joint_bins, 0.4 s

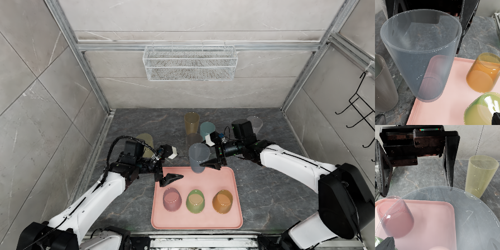R joints 27 94 59 -4 -61 -36, 292 5 206, -6 95 -31, 100 6 0, 81. L joints -13 70 39 -14 56 40, 254 102 192, 20 -90 -38, -98 -21 0, 92. Camera -46 64 800, 64 0 -77, 0 -100 0

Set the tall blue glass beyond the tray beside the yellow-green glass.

128 128 128 129 127 128 109 128 128 128 128 128 128 255
